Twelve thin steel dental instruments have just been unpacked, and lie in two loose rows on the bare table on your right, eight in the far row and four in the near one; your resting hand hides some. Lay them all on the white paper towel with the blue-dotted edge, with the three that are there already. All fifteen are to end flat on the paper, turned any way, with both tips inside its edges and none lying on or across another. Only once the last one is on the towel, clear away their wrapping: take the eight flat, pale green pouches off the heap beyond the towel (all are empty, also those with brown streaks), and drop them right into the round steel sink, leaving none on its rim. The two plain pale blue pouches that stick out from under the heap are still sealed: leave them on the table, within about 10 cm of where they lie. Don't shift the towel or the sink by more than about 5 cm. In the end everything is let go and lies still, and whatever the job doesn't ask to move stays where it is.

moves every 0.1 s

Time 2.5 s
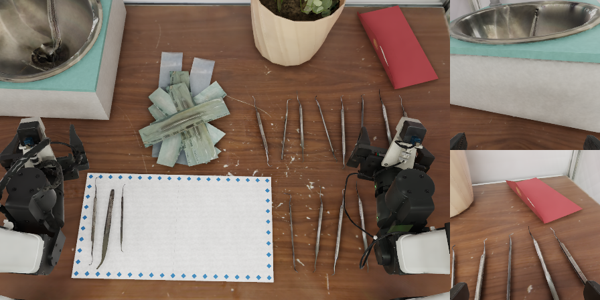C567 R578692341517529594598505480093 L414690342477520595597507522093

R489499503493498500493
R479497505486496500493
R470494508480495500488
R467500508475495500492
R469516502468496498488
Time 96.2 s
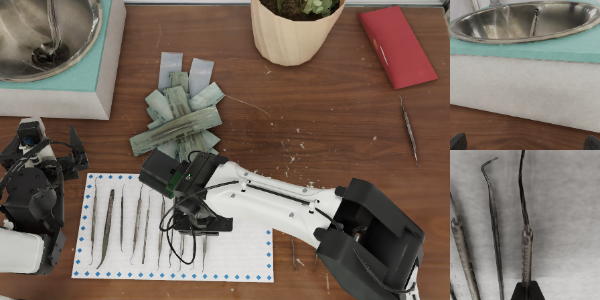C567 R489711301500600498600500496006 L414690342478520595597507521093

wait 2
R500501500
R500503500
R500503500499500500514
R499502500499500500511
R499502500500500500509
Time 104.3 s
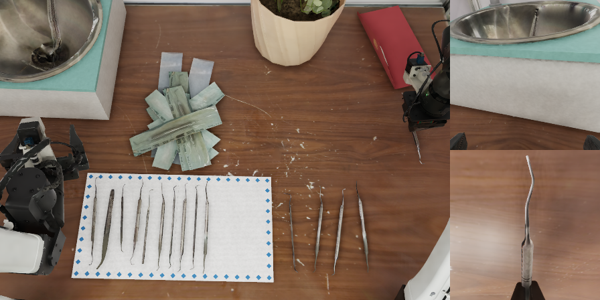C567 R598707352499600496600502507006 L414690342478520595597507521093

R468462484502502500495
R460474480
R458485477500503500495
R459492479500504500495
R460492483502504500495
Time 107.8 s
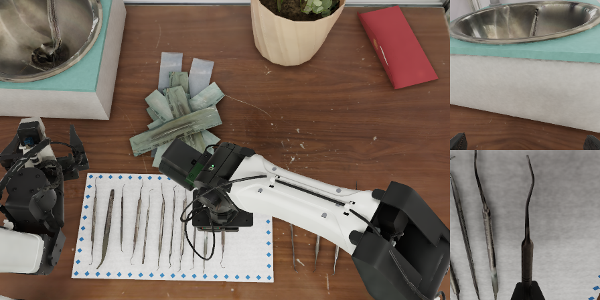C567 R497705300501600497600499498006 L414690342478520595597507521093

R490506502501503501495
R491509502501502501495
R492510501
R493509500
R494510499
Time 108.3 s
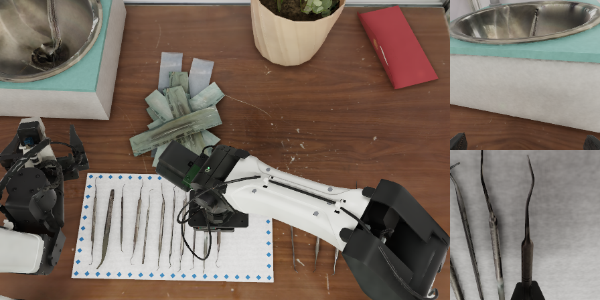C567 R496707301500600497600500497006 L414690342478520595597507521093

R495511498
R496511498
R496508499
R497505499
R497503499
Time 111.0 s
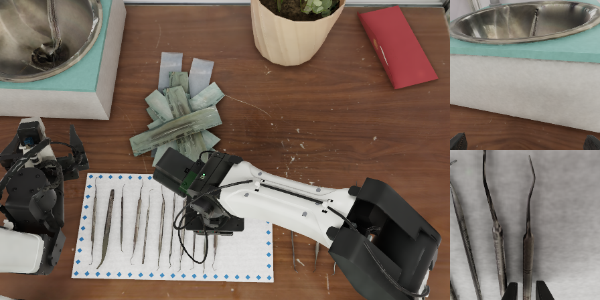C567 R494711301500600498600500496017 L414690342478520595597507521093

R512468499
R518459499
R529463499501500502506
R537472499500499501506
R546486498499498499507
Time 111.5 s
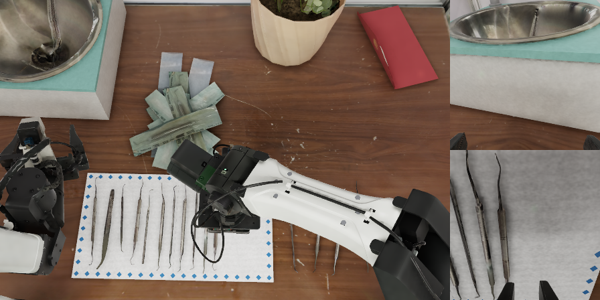C567 R502702300499600499600501495023 L414690342478520595597507521093

R547493497499497498500
R545494496499496499506
R542492498500496501500
R541491500501496502506
R540493499501496502500
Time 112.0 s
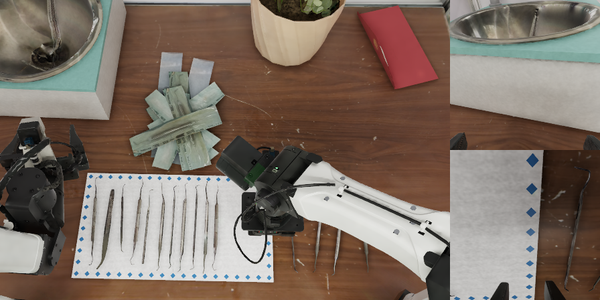C567 R520702298501600497600499496031 L414690342478520595597507521093

R537498499501496502506
R533504500501495502500
R521503501502495502500
R510509503502496503500
R503512505503496503500
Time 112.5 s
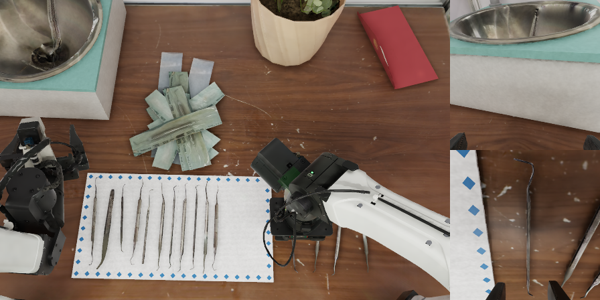C567 R531705296502600496600498498036 L414690342478520595597507521093

R502515505502498503500
R501510505502498503500
R499509506502499503500
R499509505
R499510504
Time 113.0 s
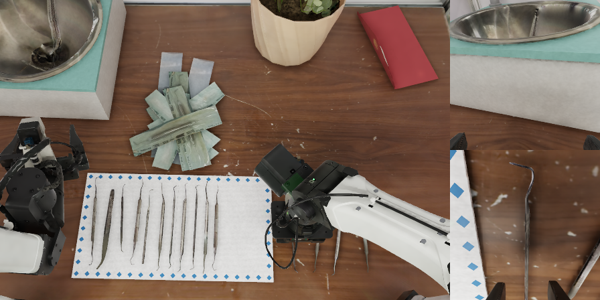C567 R531709297500600498600500499036 L414690342478520595597507521093

R500510503
R500510503
R500510503
R500509503
R500506503
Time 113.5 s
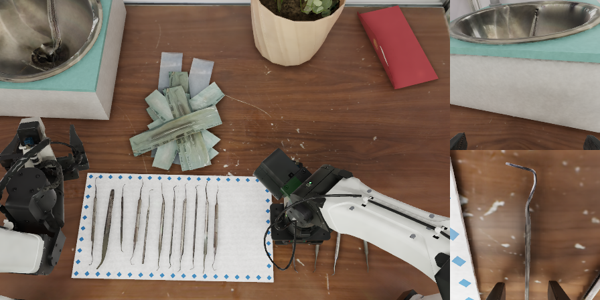C567 R531713297500600498600500499036 L414690342478520595597507521093

R500503503
R500501503
R501501502
hold
hold
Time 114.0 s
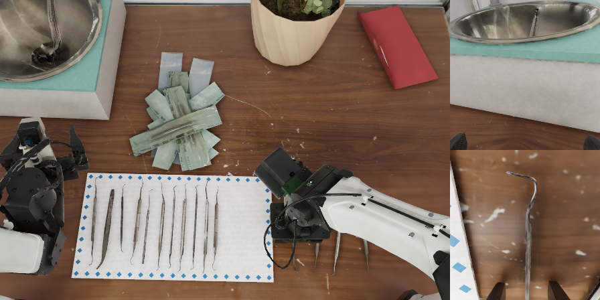C567 R531714298499600499600501499036 L414690342478520595597507521093

hold
hold
hold
R499500499499500500464
R500500499499500500464
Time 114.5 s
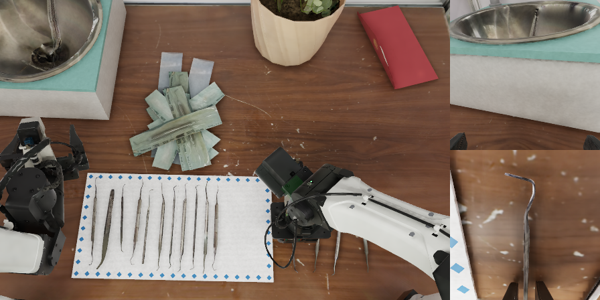C567 R531714298500600499600500500009 L414690342478520595597507521093

R499500499500500500485
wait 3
R499489499
R498477499
R489469500
R479462503
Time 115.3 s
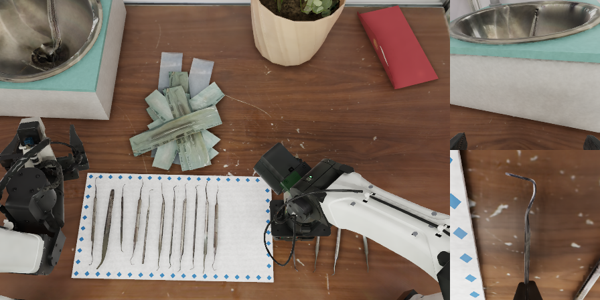C567 R530710299500600498600500500003 L414690342478520595597507521093

R469469503
R465478499500502500498
R465490497498504498498
R465494497498505498498
R463493499499505499498
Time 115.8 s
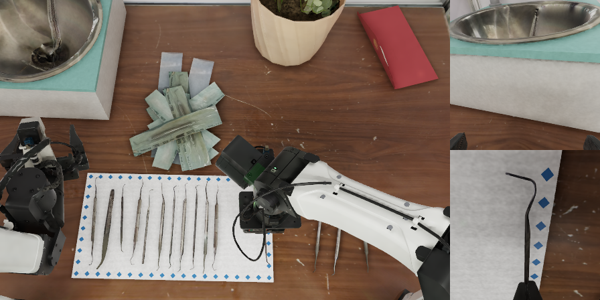C567 R515704300499600498600501501003 L414690342478520595597507521093

R461491500500505500498
R473492500500505500498
R477497499499505499498
R481502498499504499498
R478504498499503499498
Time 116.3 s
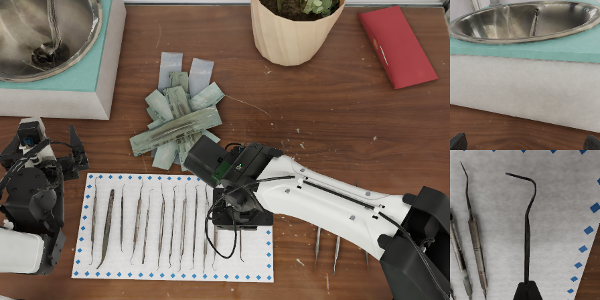C567 R505705301500600498600500498003 L414690342478520595597507521093

R483501498
R488502499
R492503500
R492505500
R492508499
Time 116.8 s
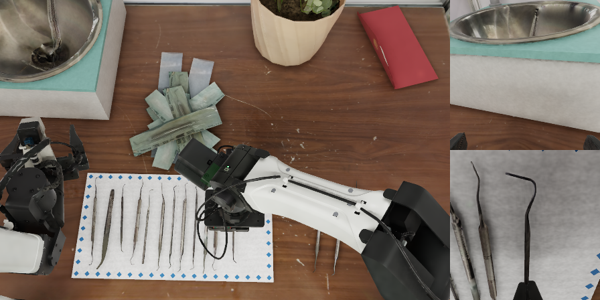C567 R502707302500600498600500497003 L414690342478520595597507521093

R493508498
R495509497
R495509497
R495508497
R495505497
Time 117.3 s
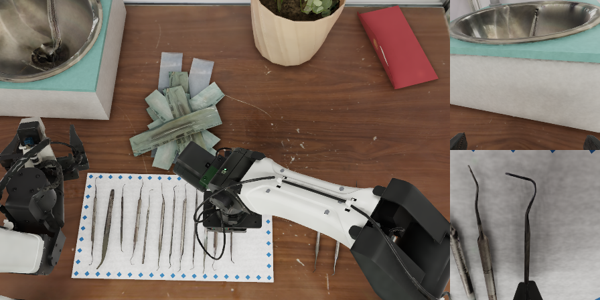C567 R502711302500600498600500497003 L414690342478520595597507521093

R496502496
R496500496
R497500496
R498500497
hold
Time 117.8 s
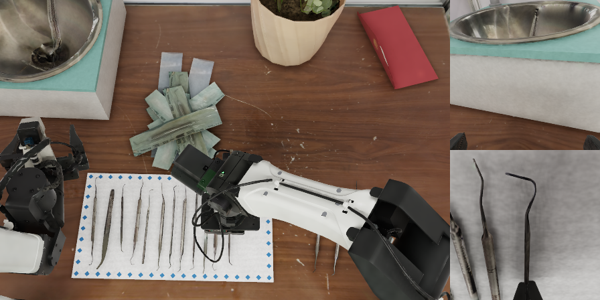C567 R501711301500600498600500496003 L414690342478520595597507521093

hold
hold
R500503500
R500505499
R500505500500500500514
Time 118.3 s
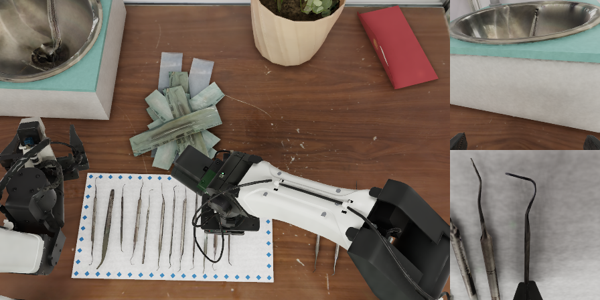C567 R501712301500600498600500496004 L414690342478520595597507521093

R500504500500500500511
R499502500500500500509
R500501500
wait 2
R501488500
R502474500
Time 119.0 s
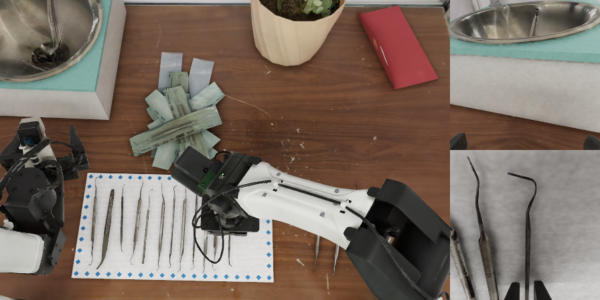C567 R501712301500600498600500496014 L414690342478520595597507521093

R512466500
R521459501501502501500
R534465500501503501506
R544475500501504501506
R551487498500504499507
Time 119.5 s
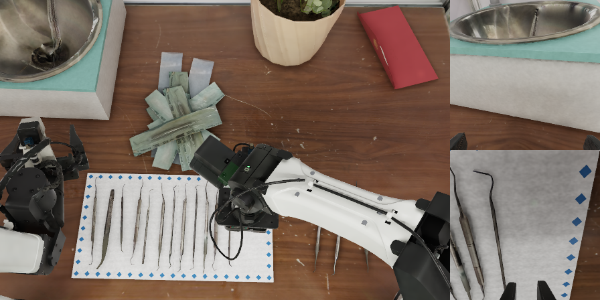C567 R510703300499600498600501491020 L414690342478520595597507521093

R550493498499504499500
R547492499500503500506
R545491501501503501500
R544491500501502501506
R544492500502502502500
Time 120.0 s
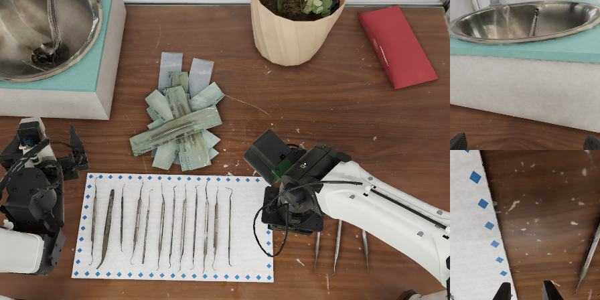C567 R529703300500600497598499482028 L414690342478520595597507521093

R544494500501502501507
R543496499501502501505
R529496500
R520504499
R513510500501497501500
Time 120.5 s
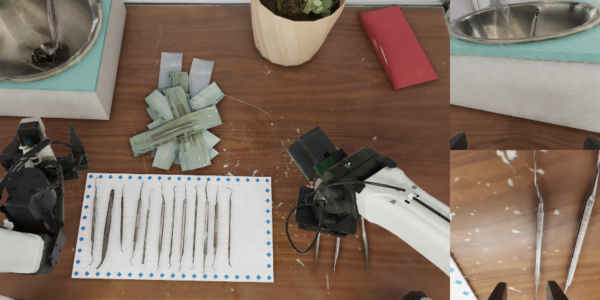C567 R542704299500600496598499478034 L414690342478520595597507521093

R512514501
R507513504503498502500
R502510506504498502500
R499508507504498502500
R499507507503499502500
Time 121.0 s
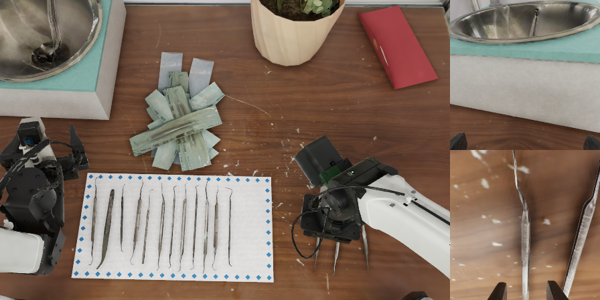C567 R545710298500600496598499479034 L414690342478520595597507521093

R499507506502499502500
R500508505
R501507505
R501505505
R500502505
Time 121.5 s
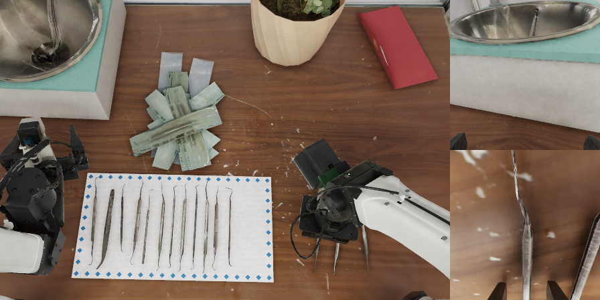C567 R545713299500600497598500479034 L414690342478520595597507521093

R500500504
R501499503
R501499502
R501499502
R501499502
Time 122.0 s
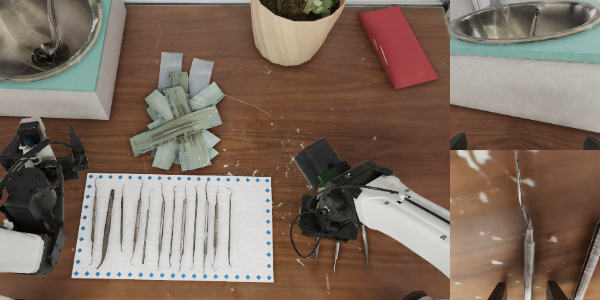C567 R545714299499600498598500479034 L414690342478520595597507521093

R501499501
hold
hold
hold
R500498501
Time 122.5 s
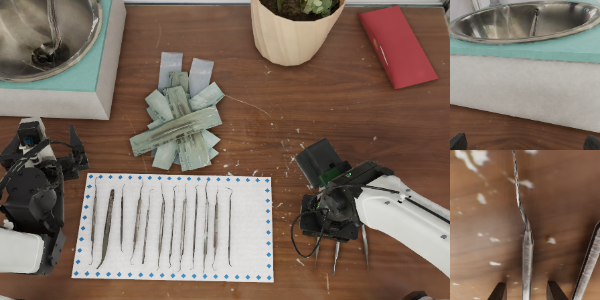C567 R545714299499600498598500480034 L414690342478520595597507521093

R500498501501500500466
R500498501501500500466
R499499501501500500486
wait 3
R498488500
R497476500
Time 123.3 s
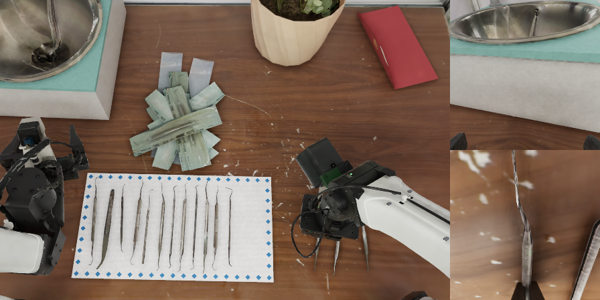C567 R545712299499600498598501480005 L414690342478520595597507521093

R487470500
R478468501500498500496
R469479497498497499496
R467488495497497498496
R465496495496497497496
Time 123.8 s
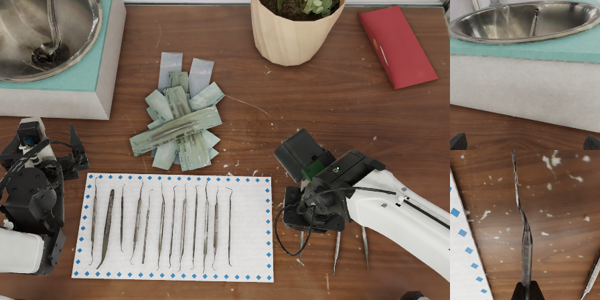C567 R534703301497600501599503486005 L414690342478520595597507521093

R464499496496498497496
R463499498498498498496
R462498499498498498496
R462498500498498498496
R462499500499498498496
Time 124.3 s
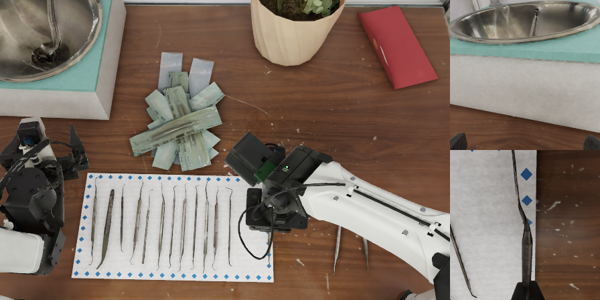C567 R518702300497600499600502494005 L414690342478520595597507521093

R475500499
R479505498498500498496
R482508499498500497496
R479510500498499497496
R485508499
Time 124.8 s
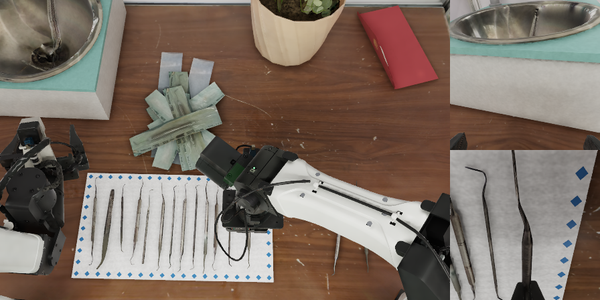C567 R509704300499600498600501497005 L414690342478520595597507521093

R491509500
R494511501
R494514501
R495515500
R496516499
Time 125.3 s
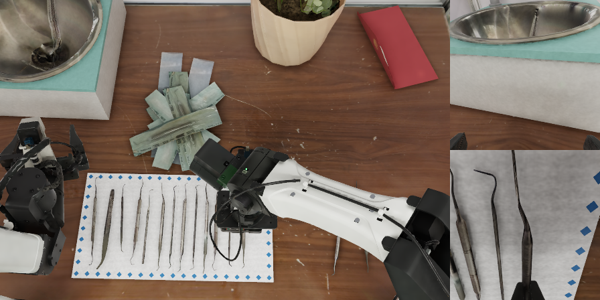C567 R507706301498600498600502497005 L414690342478520595597507521093

R497516498
R498517498
R498515498
R499512498
R499509498
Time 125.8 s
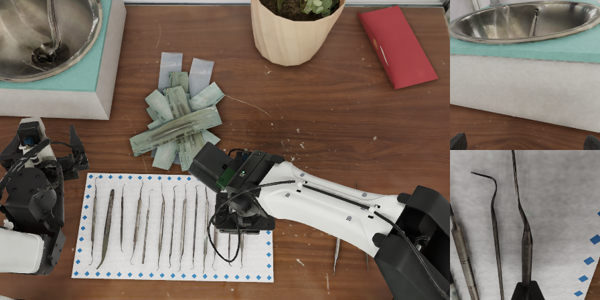C567 R507709301498600499600502497005 L414690342478520595597507521093

R500508497
R500508497
R500508497
R501507498
R501504499
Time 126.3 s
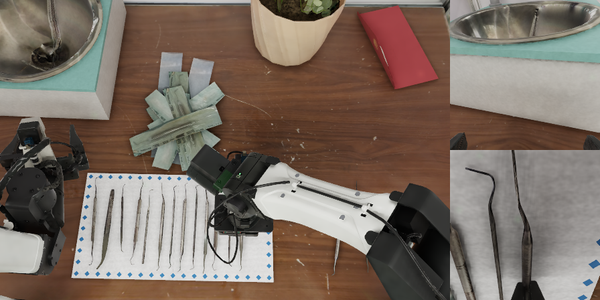C567 R506711300499600498600500496005 L414690342478520595597507521093

hold
hold
hold
R500503500
R500506500
R501505500501500500514
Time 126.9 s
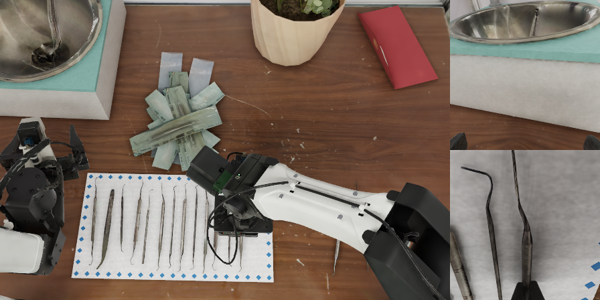C567 R507712300500600497600500496006 L414690342478520595597507521093

R501503501501500500511
R500500502501500500509
R499499502
R499499502
R499499502
R500486502
R501474502
